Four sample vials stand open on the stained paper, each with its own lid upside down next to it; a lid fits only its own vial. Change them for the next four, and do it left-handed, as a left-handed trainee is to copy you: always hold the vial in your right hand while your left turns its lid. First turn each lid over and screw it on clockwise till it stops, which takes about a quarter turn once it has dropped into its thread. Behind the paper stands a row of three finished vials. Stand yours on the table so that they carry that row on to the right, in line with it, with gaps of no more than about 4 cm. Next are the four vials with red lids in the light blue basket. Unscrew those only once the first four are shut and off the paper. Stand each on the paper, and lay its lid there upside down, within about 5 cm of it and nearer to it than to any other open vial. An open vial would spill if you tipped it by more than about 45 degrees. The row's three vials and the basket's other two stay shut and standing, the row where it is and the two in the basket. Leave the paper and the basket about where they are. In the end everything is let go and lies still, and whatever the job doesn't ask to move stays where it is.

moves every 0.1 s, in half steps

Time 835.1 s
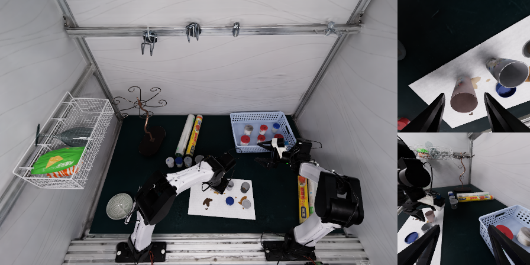C552 R572685364406510533533499594082 L523717334509599514582500443069

hold
hold
L500500500500502500462
L500498500500502500462
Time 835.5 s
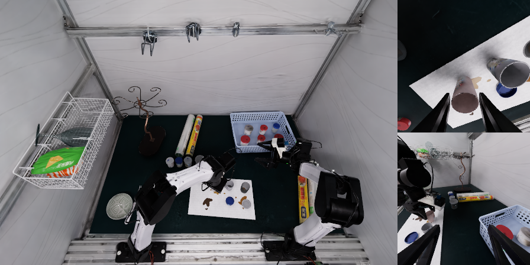C552 R572685364406510533533499594082 L523717334509599514582500443045

L500500500500500500479
L502498499500500500493
L502498499500500500493
L502498499500500500493
R468504496501494502500 L500474500
R434506491504488505500 L500448500
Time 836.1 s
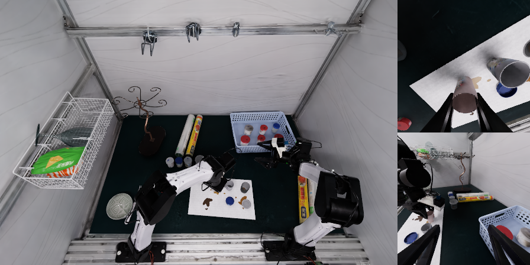C552 R570685364406509532532498595082 L523717334509599513582500443038

R388512482504480509500 L501410502
R359514476507476513500 L504376502
R350504480511476515495 L485370511503498488490
R351492481514478517495 L461376514504496482490
